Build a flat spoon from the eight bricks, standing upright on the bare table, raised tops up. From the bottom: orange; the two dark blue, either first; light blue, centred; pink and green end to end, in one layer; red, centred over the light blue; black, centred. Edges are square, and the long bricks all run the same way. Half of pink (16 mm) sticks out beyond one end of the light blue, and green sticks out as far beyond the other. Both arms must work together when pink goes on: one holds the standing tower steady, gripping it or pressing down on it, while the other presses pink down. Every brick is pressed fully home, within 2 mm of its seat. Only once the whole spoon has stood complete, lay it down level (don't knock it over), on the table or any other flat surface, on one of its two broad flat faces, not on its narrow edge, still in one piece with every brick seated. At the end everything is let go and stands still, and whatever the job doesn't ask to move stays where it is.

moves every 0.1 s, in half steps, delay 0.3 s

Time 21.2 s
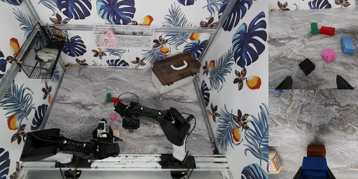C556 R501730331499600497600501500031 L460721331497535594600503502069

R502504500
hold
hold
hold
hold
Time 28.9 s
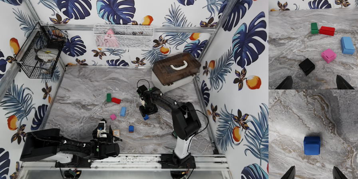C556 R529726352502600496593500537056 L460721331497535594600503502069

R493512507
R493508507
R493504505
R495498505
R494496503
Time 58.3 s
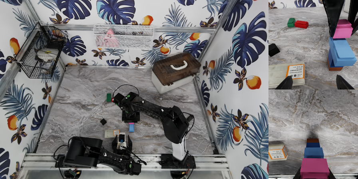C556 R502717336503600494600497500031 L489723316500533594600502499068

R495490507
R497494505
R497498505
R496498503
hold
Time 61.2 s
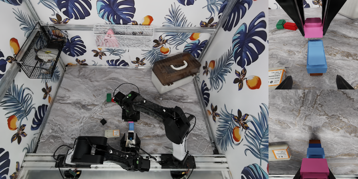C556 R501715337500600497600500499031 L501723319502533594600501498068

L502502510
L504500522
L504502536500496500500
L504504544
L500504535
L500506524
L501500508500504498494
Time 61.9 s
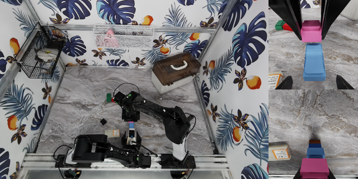C556 R501715337500600497600500499031 L502723323500533594600501500068

L504496501499502496494
L502492500499502496491
L500490498499500496493
L498492498499500496490
L498492498499500496493
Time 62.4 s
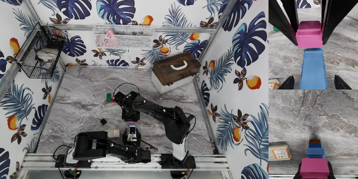C556 R501715337500600497600500499031 L503725327499533594600503500062

L498492498499500496490
L498490498499500496493
L498494498499500496479
L498498498500500498482
L498502498500500500490
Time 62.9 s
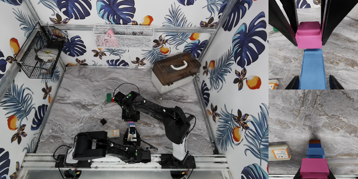C556 R501715337500600497600500499031 L503725327499533594600502500046

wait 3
L500502500500500500506
hold
R502510502500498502500
R505518503
R504522501500496502500
R508522501
R504514501
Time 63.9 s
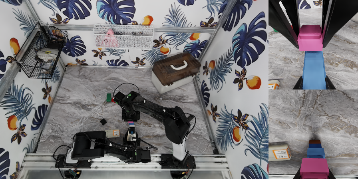C556 R501715338500600497600500499031 L503724327500533594600501500031

R504508499
R504506499
R506506497
R506506497
R506506497
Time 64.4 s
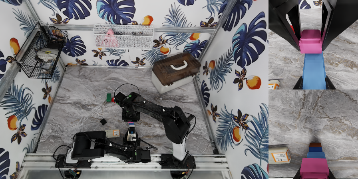C556 R501717338499600498600501499031 L503724327500533594600501500031

R504502497
hold
hold
hold
hold
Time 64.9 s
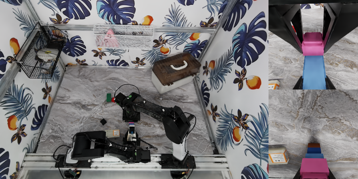C556 R502719338500600497600500500031 L503724327500533594600501500031

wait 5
R502510498498500498500
R502524498495498495500
R503534495492500491500
R503544495490500490500
R505552495487500486500
R507562495487500484500
R507562493487500484500
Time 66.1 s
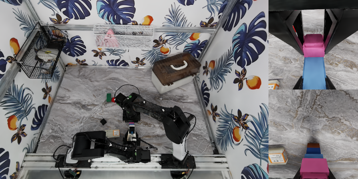C556 R502719338500600497600500501031 L503724327500533594600501500031

R507558493487498486500
R505534493492498491500
R501516496497500496500
R501506496500500498500
R500496498502500502500
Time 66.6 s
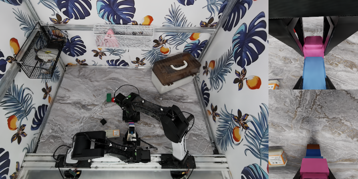C556 R502721338502600495600498501031 L503724327500533594600500500031

hold
hold
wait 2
R500496498500500500520
R502494498500500500520
R502482500500500500513
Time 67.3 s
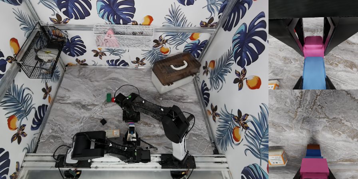C556 R502721338501600496600499501031 L503724327500533594600500500031

R502470500
R500444500500500498536 L500502498498500500530
R496420503500500500536 L500502498498500500530
R500416502502496500518 L500500498500500500518
R512428498504494497500 L499500496
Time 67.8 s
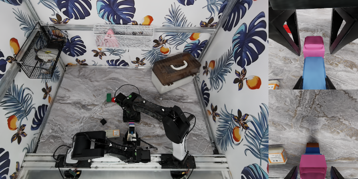C556 R503718338501600496600499501058 L503724327500533594600501500037

R526448497513480496500 L499492486
R533460504528466495500 L500484476
R539472513543452500500 L502464457
R537484522552440505500 L503448440
R528492531559434512500 L496436454
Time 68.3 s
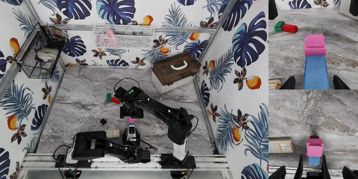C556 R503705339499600500600501504085 L502724327499533594600503500060

R518494543562430519500 L487428472
R511492551564430527500 L469436508492494501500
R506486558565430533500 L465434533484494499500
R501480559564430537500 L455442563471494495484
R493476552560426542500 L450460584463496497484
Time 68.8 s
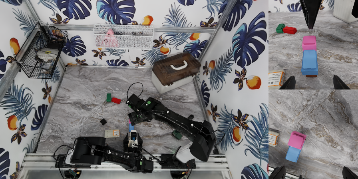C556 R515703337488596525592501539085 L504716318501533594600502498060

R488474547556424549500 L452486592455500498491
R485470541552420551500 L462500592451506497500
R482464534551416556500 L469510589448510495500
R480460526550412560500 L472512591448512491500
R482458515546412565500 L473514588448514491500
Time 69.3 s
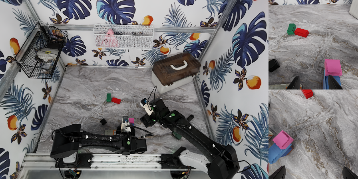C556 R525705343458580543573503568085 L492708333493551586600503506045

R487458508543410567500 L475516588447514489500
R488462500537414567500 L479512587449514487500
R491458496534422565500 L484508590452514484500
R493448495532434561500 L480518589451514487500
R497450492526446554500 L475522586449514489500
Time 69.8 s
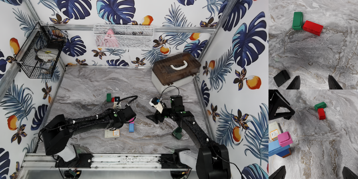C556 R530705350421553531541508591085 L479713353489577563599506509045

R497462486516460544500 L473520584449512489500
R497470482508474535500 L471516585449512489500
R496474478503486526500 L468516581449510489500
R496476487500494520500 L463518578449510489500
R497482494497498517500 L463520566452508491500
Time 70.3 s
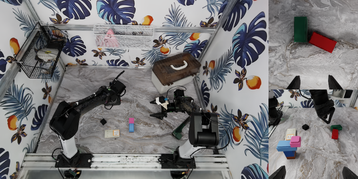C556 R531703352404528505505501600085 L470718375493593535600504509045

R498486502497500515500 L465522551454508492500
R499490506494502513500 L473524531460508493500
R499492506494502509500 L479524516466506494500
R499494504495502507500 L487520494475504494500
R499496504 L494516487483504495500
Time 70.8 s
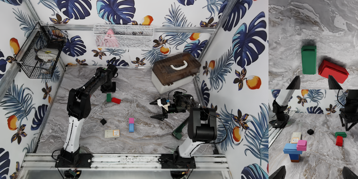C556 R531700349402521500500498600085 L462723396497600509600502507045

L499504484491502496500
L503496495
L504496499
L502494502
L502496502
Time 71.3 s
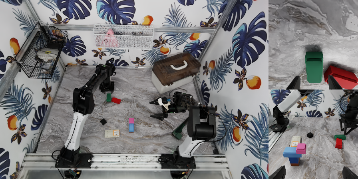C556 R531699350401517501501500600085 L459728397498600496600502505045

L502494502
L502496502
L500496502
L498496502
L498496502
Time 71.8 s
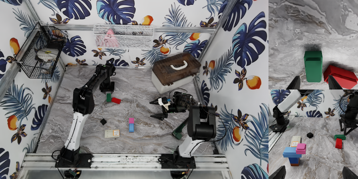C556 R531699350401517501501500600085 L459728396499600495600501504045

L498496502
L500496502
L502494502
L502494502
L503494504
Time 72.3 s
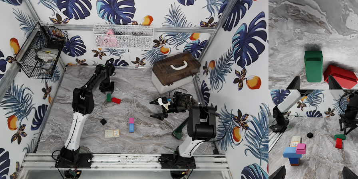C556 R531699350401517501501501600085 L459728396500600495600500505045

L503494504
L500510500
L499528494502496500500
L499542496
L503542506506496499500
L507528515510498498500
L507516515510498498500
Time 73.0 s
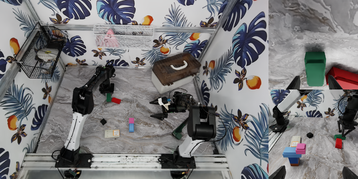C556 R531699350401517501501500600085 L458732394499600492600501505045

L507502515508498499500
L506494513508498499500
L506492509506498499500
L503490508
L503490506
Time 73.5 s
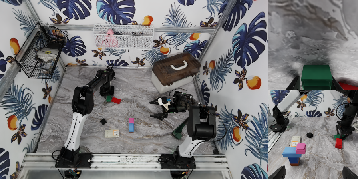C556 R531699350401517501501500600085 L458739394499600493600501505045

L503492504
L503490504502498500480
L503490504502498500480
L503492504502500500489
L503492504502500500494
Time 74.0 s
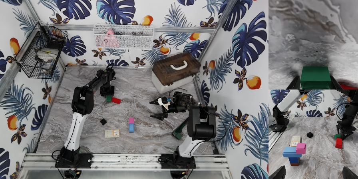C556 R531699350402517501501500600085 L459739395500600495600500506040

L503480504502500500494
L500468502502500500494
L500444500500500500504
L499428494
L509420472
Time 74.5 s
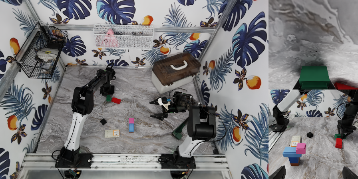C556 R531699350402517501501500600085 L459738396500600496600500507031

L517428446492502503500
L536438406489502504500
L557446380489504504500
L569460363489504504500
L571466365492502503500
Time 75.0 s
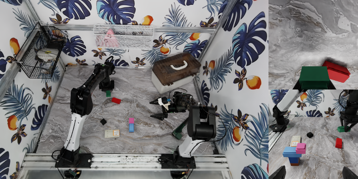C556 R531699350402517501501500600085 L461722395502600500600498507031

L570474371494500503500
L569478376
L571480379496498503500
L571482379
L571486377496496503500
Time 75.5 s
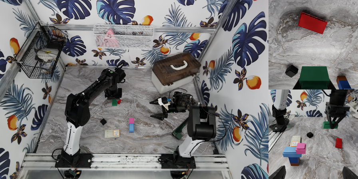C556 R531699350402517501501500600085 L476710368501600497600499501031

L568492372495496505500
L560502373493494507500
L555510380493494507500
L541522401492492510500
L532528417494492509500
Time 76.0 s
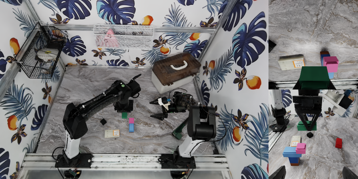C556 R531699350402517501501500600085 L494702343503600499600497496031

L517540446494492509500
L506552466494492509500
L495566495495494507500
L492574512497496505500
L493566516
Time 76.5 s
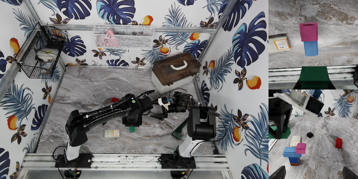C556 R531699350402517501501500600085 L504703325502600498600498496031

L495550519
L501534514
L499526508
L496524503
L494524501497502505500
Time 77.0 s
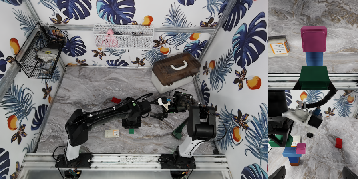C556 R531699350402517501501500600085 L502712326500600497600500499031

L492524499497502507500
L492522499497502507500
L492520499497502507500
L494518501497502505500
L496516501
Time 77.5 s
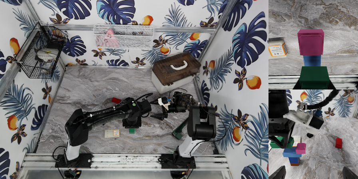C556 R531699350402517501501500600085 L503713326501600498600499499031

L498514500
L500510500
L500506498
hold
hold
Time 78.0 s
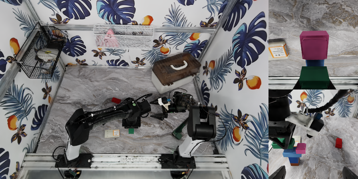C556 R531699350402517501501500600085 L502715326500600497600500498031

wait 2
L502508500500498500500
L504516499502496498500
L504516501
L505512505
L508502511
L504502513
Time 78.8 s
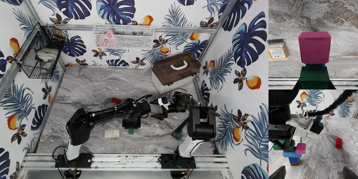C556 R531699350402517501501500600085 L502717326499600496600501498031

L502502512
L502502512
L503500508
L505498505
L505498505
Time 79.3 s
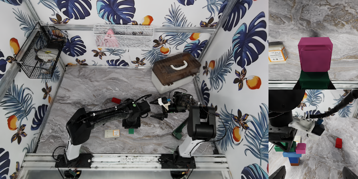C556 R531699350402517501501500600085 L502718327500600497600500499031

L505498505
L505498505
L505496505
L505494503
L505494503
hold
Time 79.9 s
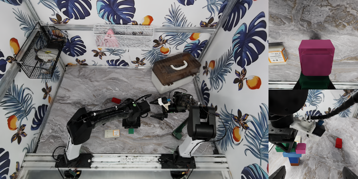C556 R531699350402517501501500600085 L502719328499600496600501500031

hold
hold
hold
L498516498497500505500
L495532497496500509500
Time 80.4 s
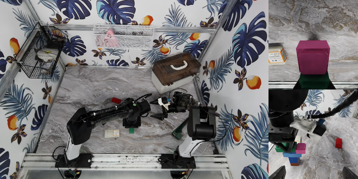C556 R531699350402517501501500600085 L503718328500600497600500500031

L493546495492500514500
L491554496493500516500
L489566494491500518500
L484576493489500520500
L484576491491500518500
L484576491491500518500
L486554492496500511500
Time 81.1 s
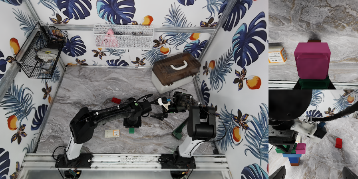C556 R531699350402517501501500600085 L503719328497600495600503500031

L491534496499500504500
L491522496500500502500
L493512497502500498500
L493512497
L496512499
L495514497
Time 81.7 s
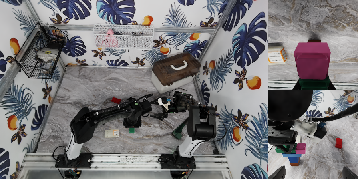C556 R531699350402517501501500600085 L503719328497600495600503500031

L495514497
L496512499
L495514497
L495514497
L496512499
L496512499
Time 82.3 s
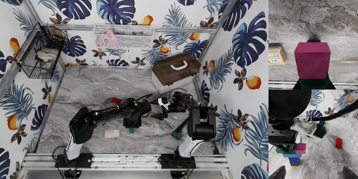C556 R531699350402517501501500600085 L503719328498600496600502500031

L496512499
L496512499
L496512499
L496512499
L496494499
L498476498500500500500
L499472496
L501468492
L504470487
L507474480
L503478485
L502482487
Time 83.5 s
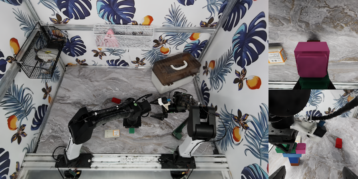C556 R531699350402517501501500600085 L503718328499600496600501500031

L497484496
L494486501
L494486501
L495486497
L497484496
L497484496
L495486497
L495486497
L497486496
L497486496
L500486498
L502488500
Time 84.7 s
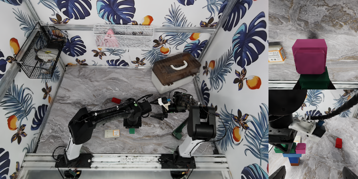C556 R531699350402517501501500600085 L503718328499600496600501500031

L502490500
L502492500
L502494500
L502494500
L502494500
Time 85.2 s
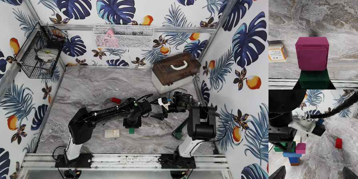C556 R531699350402517501501500600085 L503717327498600496600502500031

hold
hold
hold
hold
L499502492
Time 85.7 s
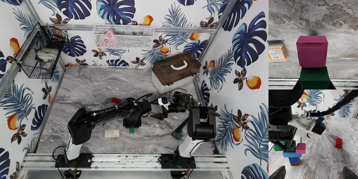C556 R531699350402517501501500600085 L503716327499600496600501500031

L497502484502498498500
L496502489
L496506491
L500516500
L500528502
L498528502
L499526504
L499524508
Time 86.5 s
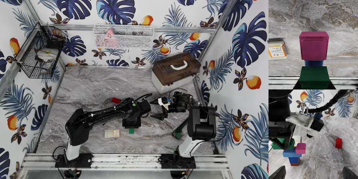C556 R531699350402517501501500600085 L503715326501600497600499501031

L500522510
L498522511
L498524511
L500524510
L499524508
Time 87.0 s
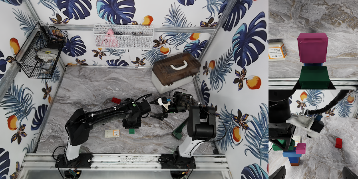C556 R531699350402517501501500600085 L503715327501600497600499501031

L501522506
L499524506
L499524506
L499524506
L498520502
L496514499
L496506499
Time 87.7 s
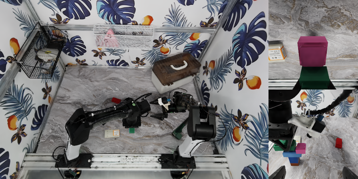C556 R531699350402517501501500600085 L503716328502600498600498501031

L498502498
hold
hold
L498500500
L496500503
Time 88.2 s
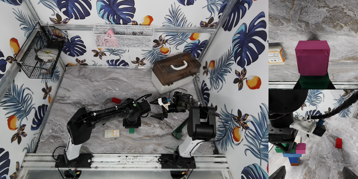C556 R531699350402517501501500600085 L503718328500600497600500500031

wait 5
L498516498499500504500
L495532497496500509500
L493544497494500513500
L493556495491500516500
L489566494489500520500
L487574494489500520500
L486568492491500518500
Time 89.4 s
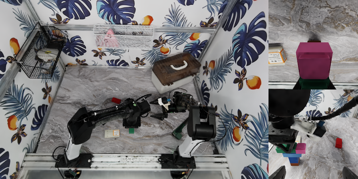C556 R531699350402517501501500600085 L503719328499600496600501500031

L487568494491500518500
L489548496496500511500
L493528497499500504500
L493516497500500502500
L496504499502500500500
